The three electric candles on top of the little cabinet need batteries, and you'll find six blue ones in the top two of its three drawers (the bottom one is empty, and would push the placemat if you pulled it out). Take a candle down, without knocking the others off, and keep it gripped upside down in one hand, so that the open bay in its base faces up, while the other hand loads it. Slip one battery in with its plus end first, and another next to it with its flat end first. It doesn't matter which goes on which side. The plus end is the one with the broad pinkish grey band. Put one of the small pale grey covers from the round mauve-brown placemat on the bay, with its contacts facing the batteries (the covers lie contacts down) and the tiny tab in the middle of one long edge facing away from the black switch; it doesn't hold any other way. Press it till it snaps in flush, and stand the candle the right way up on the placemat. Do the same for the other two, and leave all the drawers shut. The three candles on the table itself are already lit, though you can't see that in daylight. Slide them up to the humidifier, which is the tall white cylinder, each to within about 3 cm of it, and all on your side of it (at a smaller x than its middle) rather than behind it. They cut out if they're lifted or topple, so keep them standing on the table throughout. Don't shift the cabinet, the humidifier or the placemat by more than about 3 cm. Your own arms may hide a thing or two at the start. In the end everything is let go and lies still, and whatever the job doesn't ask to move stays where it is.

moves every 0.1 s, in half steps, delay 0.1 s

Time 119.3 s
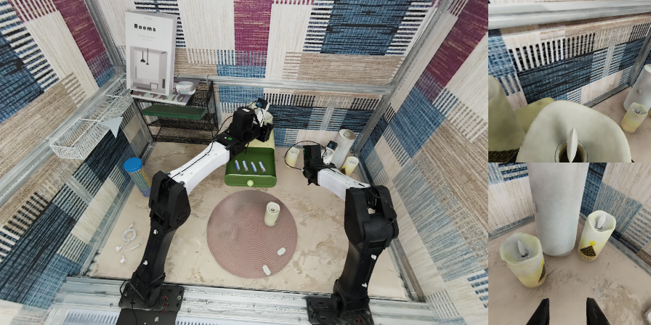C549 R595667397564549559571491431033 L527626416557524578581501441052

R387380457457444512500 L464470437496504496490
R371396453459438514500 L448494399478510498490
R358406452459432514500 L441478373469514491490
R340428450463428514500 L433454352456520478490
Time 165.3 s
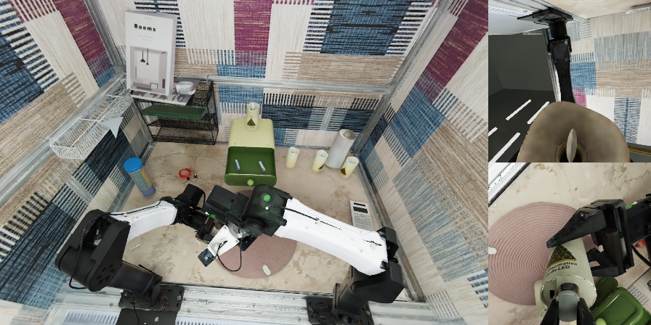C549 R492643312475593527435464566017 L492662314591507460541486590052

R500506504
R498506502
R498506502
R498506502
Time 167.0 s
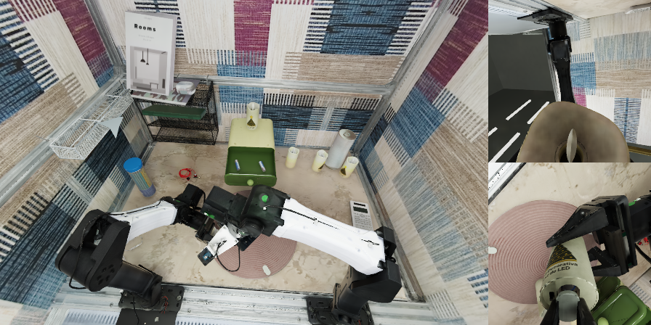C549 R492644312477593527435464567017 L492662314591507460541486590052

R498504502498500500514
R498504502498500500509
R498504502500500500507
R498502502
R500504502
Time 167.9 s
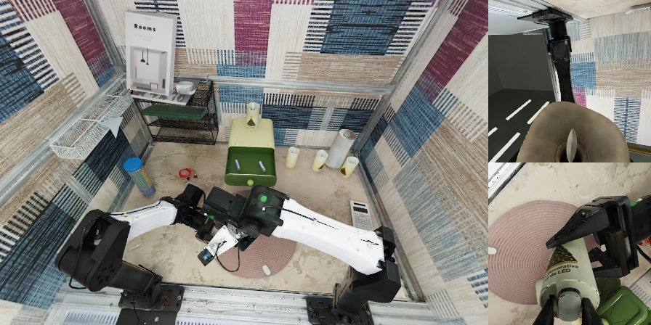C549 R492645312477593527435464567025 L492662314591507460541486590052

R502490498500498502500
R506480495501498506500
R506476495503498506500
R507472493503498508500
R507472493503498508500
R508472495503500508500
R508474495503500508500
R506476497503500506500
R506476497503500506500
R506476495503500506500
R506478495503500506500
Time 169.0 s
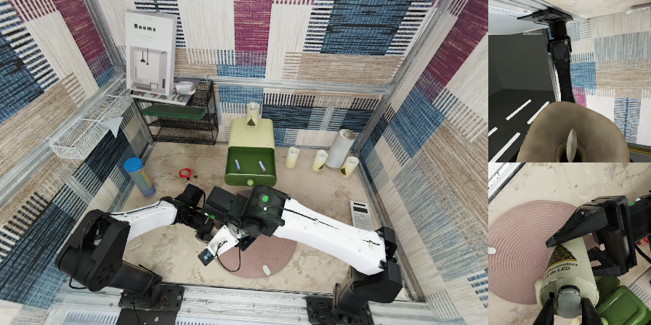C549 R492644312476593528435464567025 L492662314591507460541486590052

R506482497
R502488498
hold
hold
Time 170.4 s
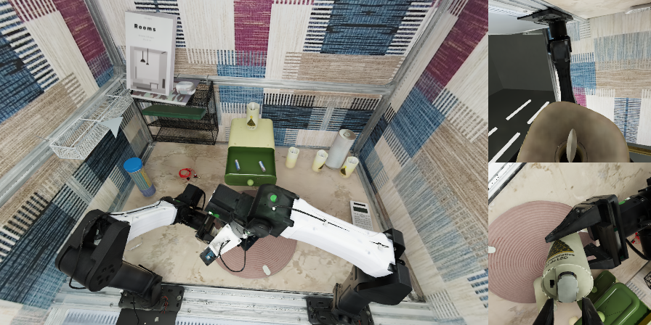C549 R493641311473592529436461567025 L492662314591507460541486590052

R494510503498500498492
R492516505498500496500
R491526509497502494500
R491532511497502492500
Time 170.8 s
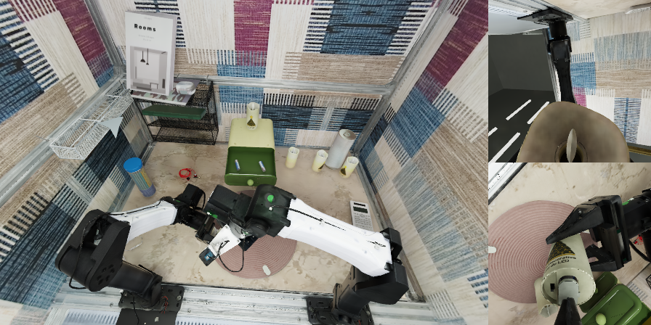C549 R493642312475593528436463567000 L492662314591507460541486590052

R491532513497502492500
R491532513497504492500
R491532515497504492500
R491530513495502492500
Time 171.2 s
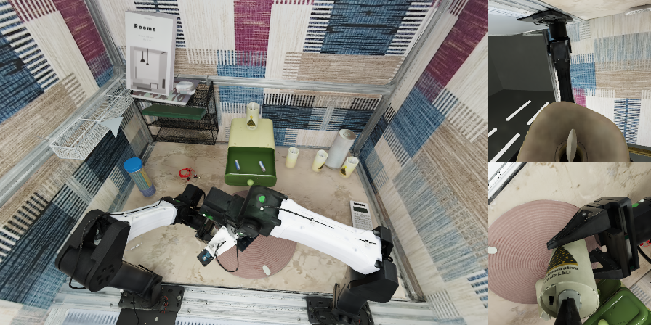C549 R492645312478594527435465567000 L493662314591507460541486590052

R491522513 L500494498
R491520511 L500492498
R491520509 L500492498
R491520509 L500492498
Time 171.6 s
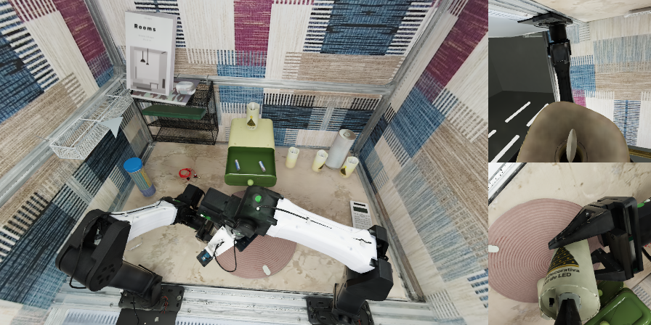C549 R492646312481594526434468567000 L492663314591508460541486590052

R491520509 L500492498
R491520509 L500494498
R492508505500500502500 L500494498
R496494500501500506500 L502492498
R500478496503500512500 L502492498
R505462491506498516500 L500492498
R505458491506498516500 L500492496
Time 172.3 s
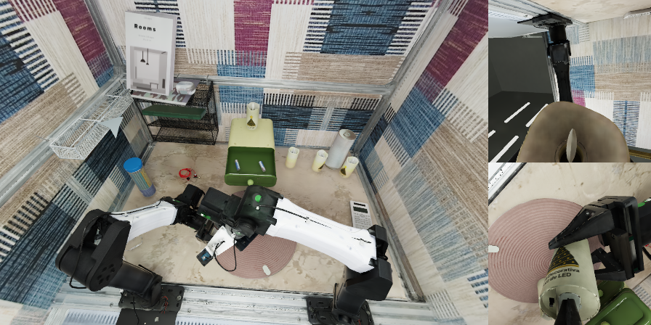C549 R492646312480594526434467568000 L492663315591508460540487590052

R507458493506498516500 L500494498
R509464493503500512500
R511468493503498510500
R511470491503498510500 L500504502
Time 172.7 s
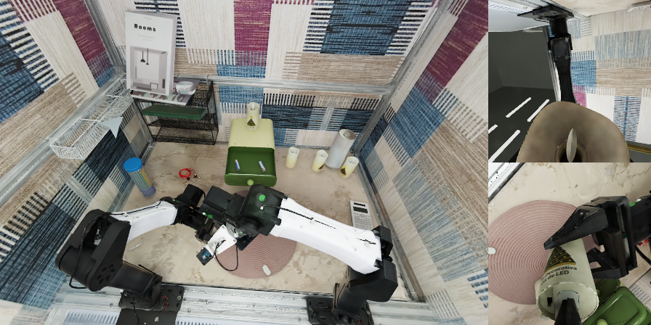C549 R491645312478594527435465567000 L492662314591505459541487590052

R511470491503498510500 L500504504
R511470491503500510500 L502504504
R511472491503498508500 L502506504
R509476493503498508500 L502506504
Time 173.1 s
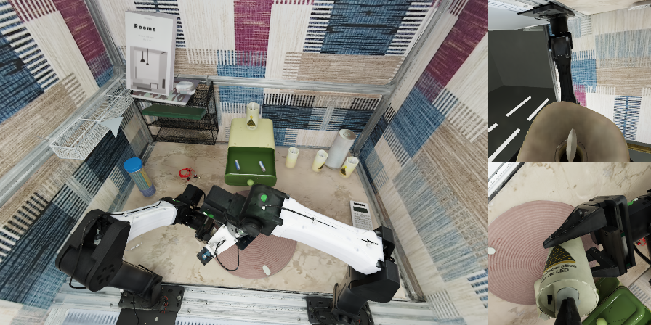C549 R492643312476593528436463567000 L492661314591504459541487590052

R505486493 L500508504
R502498496 L500510504
R498506496 L500510504
R496506498 L500510504
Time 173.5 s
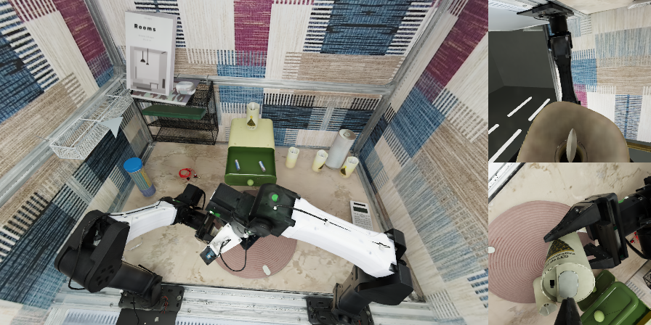C549 R493640312473592529437460567000 L492661314591504459541486590052

R496504500 L500510504
L500510504
L500508502
L500506502
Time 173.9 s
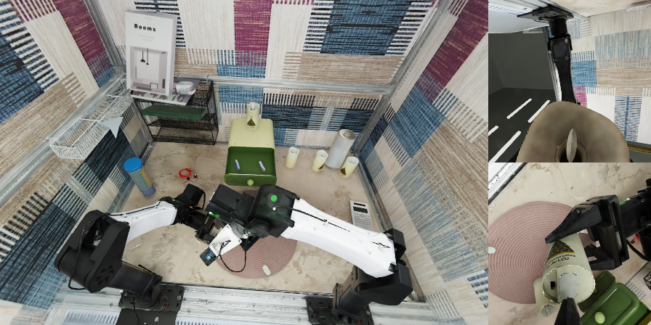C549 R493641311473592529436461566000 L493661314591506459541486590052

hold
hold
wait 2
R506490497500504498500 L502502504516502494490
R511478493500506496500 L503502506531502489490
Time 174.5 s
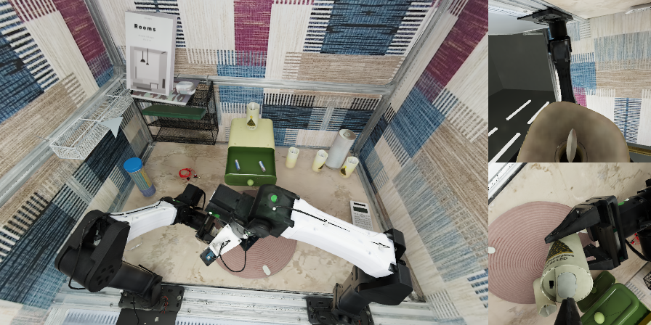C549 R493641311473592529436460566000 L493662314591507460541486590052

R516464502502514504500 L503498508555504482490
R520456514505524510500 L505496508572504477490
R540468538505542514540 L507494511592506471490
R558472560510558517540 L509494513603506466490
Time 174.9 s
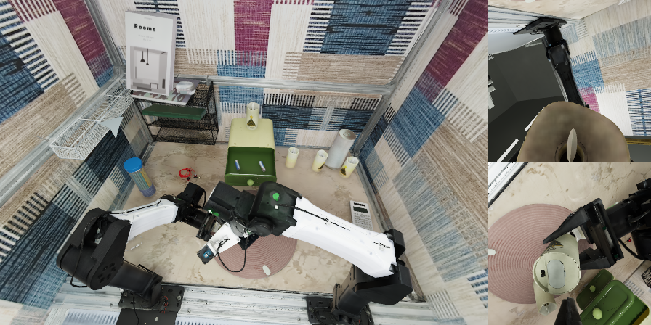C549 R492637311471591530440459569008 L493662316591510460540462583052

R583476582512574523532 L512490517615508462490
R598478599517586526508 L514488521623510460490
R599478607519590530500 L517492524625512459490
R595480609521592532500 L519492530627512461490
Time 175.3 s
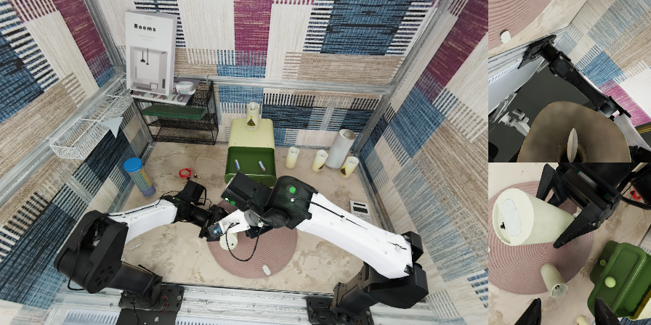C549 R504636322477588541468453582047 L494663318592515463534422553052

R592484611523592534500 L522492536629514461490
R594486611526592536500 L524496538631514461490
R594486611528592537500 L524502540631514463490
R596484613530590537500 L524508542629514463490
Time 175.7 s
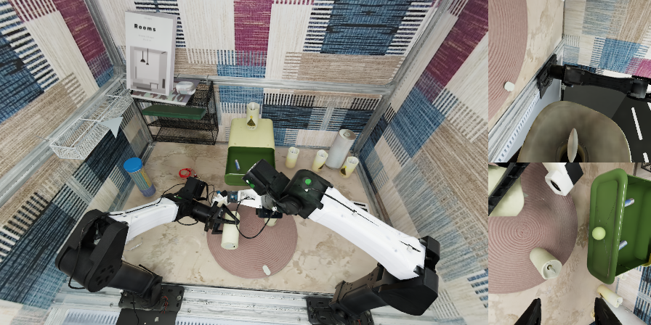C549 R518638338488582555512446583047 L497663322592519467520402499052

R596484613534590539500 L527510546631514465490
R598486613538590538500 L529512547633514465490
R600492611542590538500 L529512547635514466490
R602494612544590540500 L529512547637512466490
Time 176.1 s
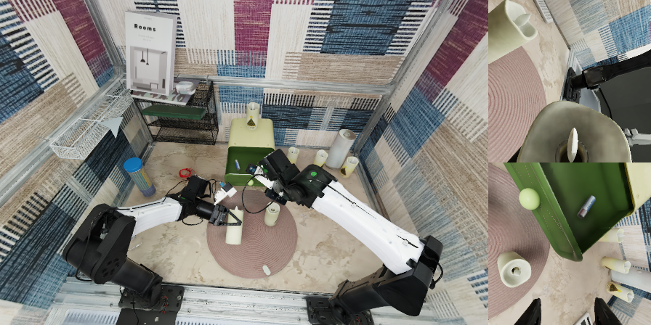C549 R532641354503575566552442563047 L500666327593523472505416446052

R602502616546590540500 L524522544632512469490
R602512618548588539500 L522530538628510471490
R602528618552586537500 L517540526610510477490
R604536614554586537500 L514542519599508480490
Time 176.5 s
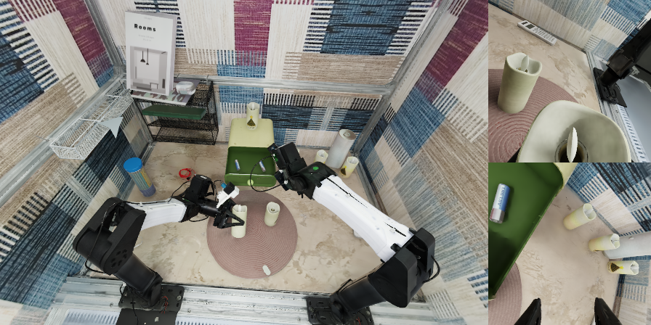C549 R547645371521566572580446526047 L503671333595525480492459409052

R604542614560584536500 L511534513581506482490
R606546612564584538500 L509528511565504483490
R605560606566582536500 L507530507547502487490
R605570600568580535500 L505536506533500491490
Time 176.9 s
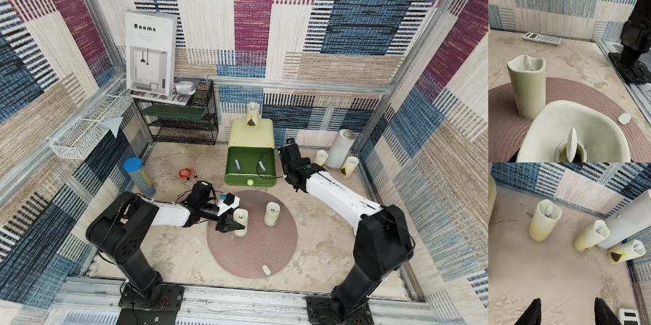C549 R562658388540556572589458483047 L504678334596525484487489401052

R600588591567574531500 L502540502521500494490
R596600579565570528500 L500542498514500497490
R585600564558560520500 L500530498512500497490
R574594553552554517500 L500520498512500497490
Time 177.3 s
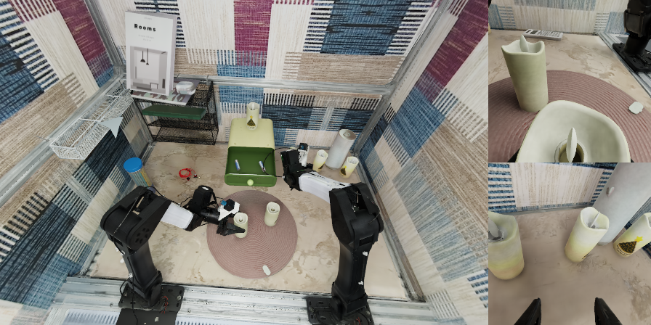C549 R575679402557548567582477447047 L504685334596525485486494401052

R559564542548544513500 L500514498510498499490
R548538539545536510500 L498514496506498501490
R539510530539530506500 L497514494
R532498523532524503500 L497514494
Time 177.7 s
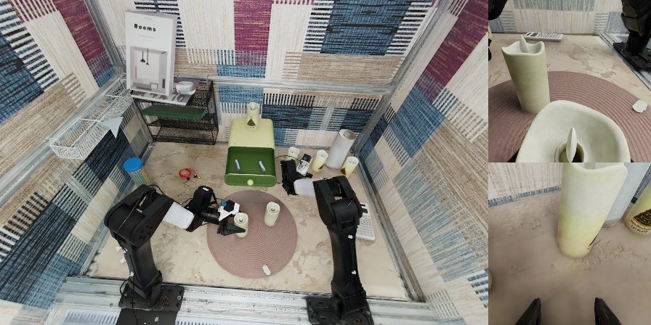C549 R582696406564544562573487433047 L505686335596523485486497401052

R528490515524520502500 L497514494504498502535
R525488510520518500500 L497514494504498502536
R525488506516516498500 L498512496502498502530
R524486504512514499500 L500504498
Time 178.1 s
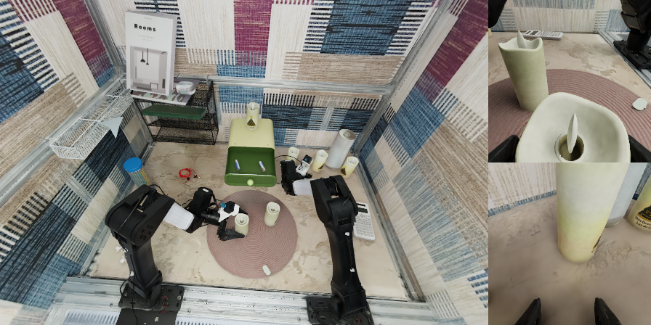C549 R583699409566541563570495429047 L504687334596524486486497401085

R524488500510514497500
R524488500510514497500
R524488500510514497500
R524488500510512497500
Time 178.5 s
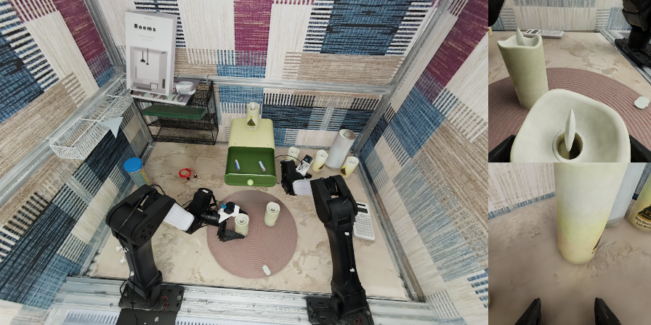C549 R583698409567540563570497428047 L504688334596525487487499401086

R520490500508510497500
R514492499506508497500
R506496499
hold
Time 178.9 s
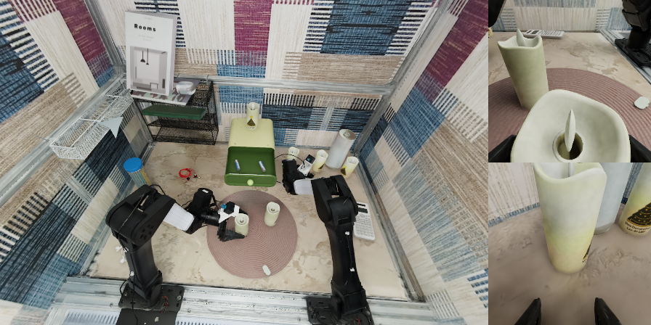C549 R586697409571537561566499424047 L504688334596524487487499401086

hold
hold
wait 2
R507504513498496500500 L491496489490502505500
R517508524496494500500 L484494480479502512500
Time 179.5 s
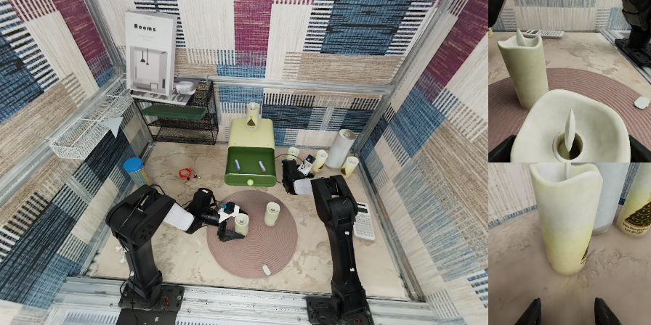C549 R586697410571536560565499424047 L504688334596525487487498401086

R532510535496494500500 L479450488481498512500
R544514542496496500500 L478408504489494509500
R542512540496494500500 L478384516495482513500
R534508537496494500500 L472384525498470518500
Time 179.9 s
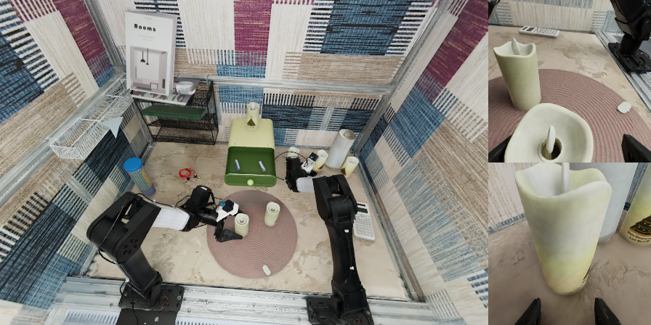C549 R591697413572535560564499423047 L503682331595528484486491401086

R523506532496492502500 L468380541498454522500
R519502530496492502500 L464372560500442524500
R516504522496492502500 L468366604502430520500
R514508515494494501500 L469368634504424516500
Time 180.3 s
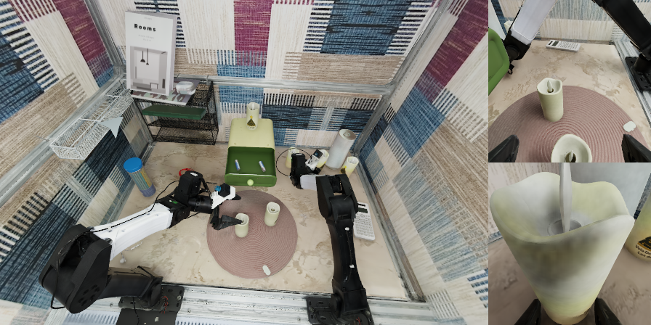C549 R597697418573535559563500422047 L500660336595533502502499400086

R509510507494494501500 L470392662499422510500
R503510506496494500500 L469412676497420506500
R488504497496494502500 L475434687494422503500
R477500488498494502500 L477440691496424498500
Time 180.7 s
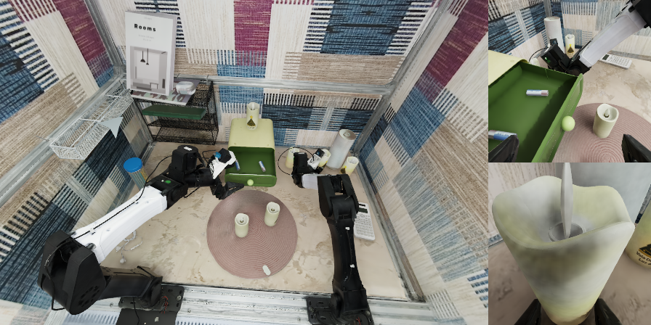C549 R600697420573535559563501422047 L498637360585535538538507408086

R444488485500482502500 L481440695501424492500
R418476482504470502500 L484438697505426487500
R394462481504448502500 L493442688508430483500
R382438490510428503500 L502444681512434481500
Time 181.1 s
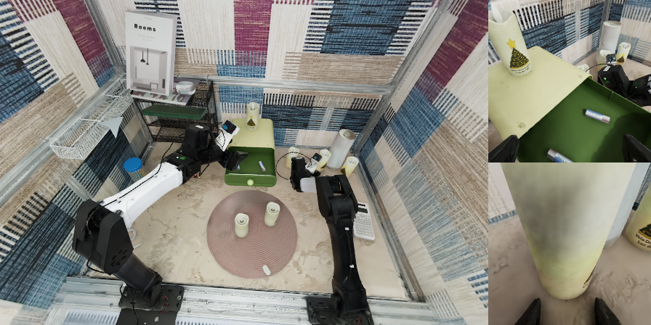C549 R595702415570537562567498426047 L499632389569536563566505425086

R388440487508414503525 L509456648514446480500
R394444488508408503525 L512462619514454480500
R402452486508410501513 L514468579512466483500
R406456483506412501500 L512466559510474483500
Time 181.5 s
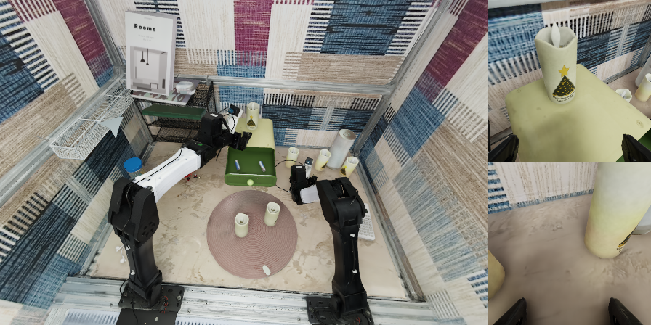C549 R580700410543540581589498454071 L502631411553531579582504443086

R415456494508424501500 L504464542511480485500
R424454508510436501500 L501464532511486487500
R435452515512450501500 L498466522509488489500
R445456512510460501500 L498468518509492491500
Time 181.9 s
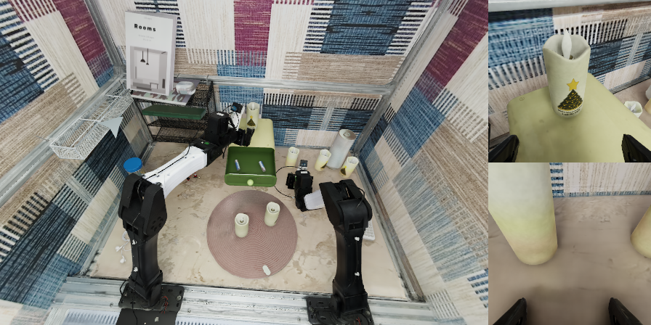C549 R571700408515541590599499484071 L503631415549528583586502449086

R459460508510472501500 L500468516507494491500
R471460507510478501500 L500470516507494493500
R477460506510484501500 L499472514507494493500
R482462506508488501500 L499478510506494495500
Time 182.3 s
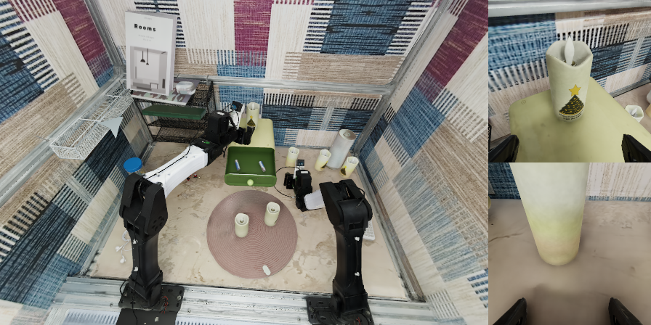C549 R567700409506541591600500493071 L504629416548526584587501450086

R484462506508490501500 L499486506504496496500
R486462505508490501500 L500494504
R486462505508490501500
R488464505508492501500
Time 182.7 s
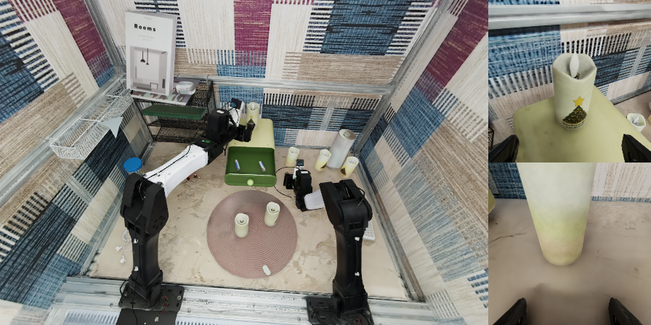C549 R566700409505541591600500495071 L503627418547523585588500452086

R492466505508494501500
R496480502506496499500
R500494498
R502506498
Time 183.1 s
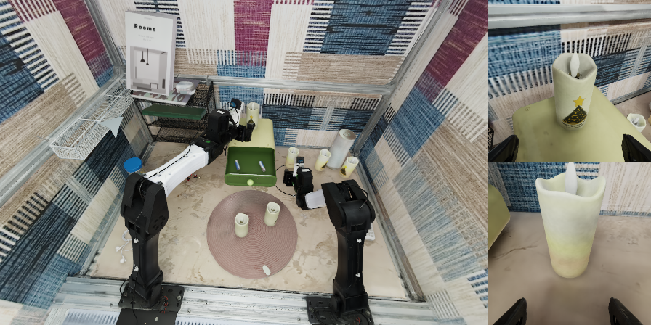C549 R564694410501537593600501499071 L503627418546523585588500452086

R504508496
R504508496
R502508496
R502508496
R502508496
R502508496
R500504498
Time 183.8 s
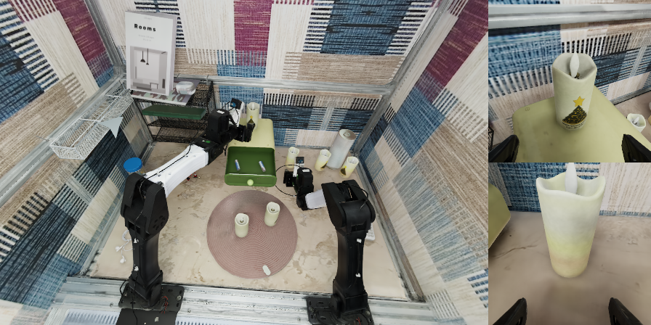C549 R564694410501537593600500499071 L503627418547523585588500452086

hold
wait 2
R499510514496500500500 L507510509498502502500
R499518526494500501500 L512518519494502505500
R499518550494500501500 L526526542492502505500
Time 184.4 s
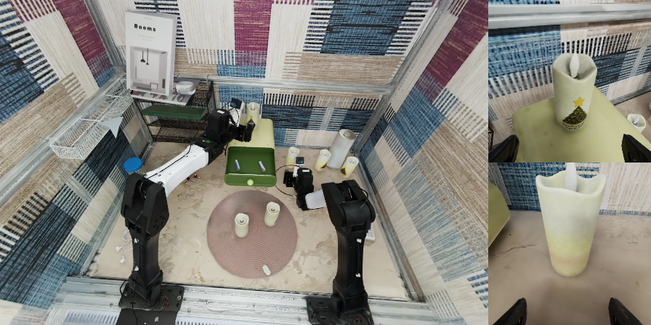C549 R564695410501537593600500499071 L503627418547523585588500452086

R503526566492500501500 L536534555491502507500
R504540564488500499500 L538530560492502505500
R504546556486500499500 L536526559492502505500
R501546548488500499500 L529514547494500505500
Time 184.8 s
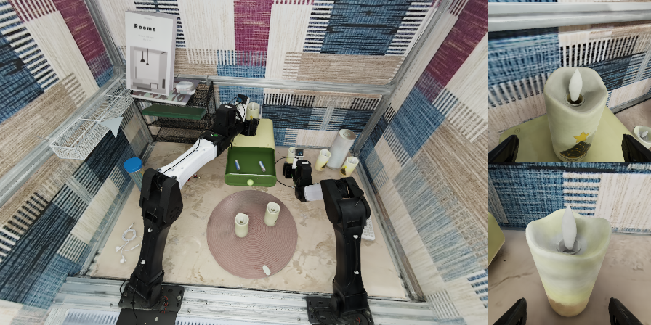C549 R565691420501533594600501498071 L509628427547523585588500452086

R499540546490498499500 L524502538496500502500
R500536536490498499500 L514502523496502502500
R501536526490500499500 L509506513496502502500
R501536512490500499500 L505518506494500505500
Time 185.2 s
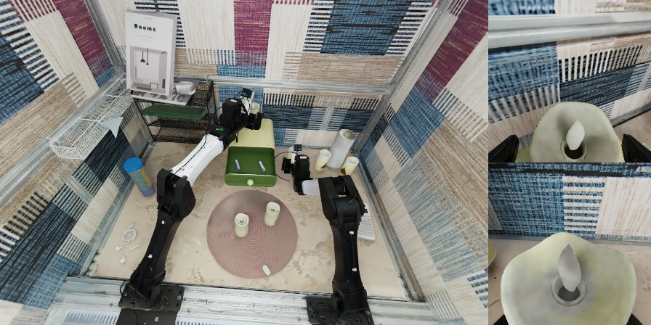C549 R565691428501533594600501498071 L514626436547520586588500452086

R501540506490500499500 L502522502492500505500
R500542502490500499500 L500524500492500505500
R500540502490500499500 L500520500494502505500
R500538502490500499500 L500518500494502503500
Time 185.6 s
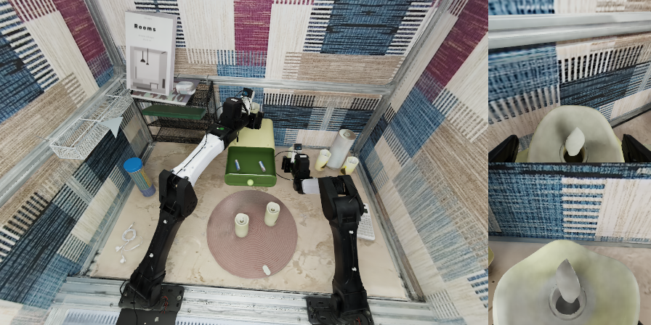C549 R565691429501533594600501498071 L514626436547521586588500452086

R500536502490500499500 L500518500
R500532502492500499500 L500516500
R500522500494500499500 L500512500
R500508500 L500508500
